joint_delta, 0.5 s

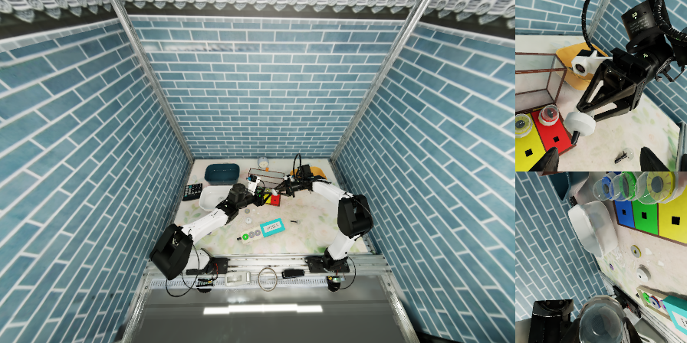R joints 14 103 72 -29 -60 52, 349 -63 161, 2 90 -43, -34 -40 -85, 30. L joints -35 79 43 20 24 -24, 303 7 216, 49 -83 -27, -68 -55 49, 62. Camera -107 61 891, 63 -1 -77, -1 -100 1

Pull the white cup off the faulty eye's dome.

R488462336943343914489 L500500500500500500501
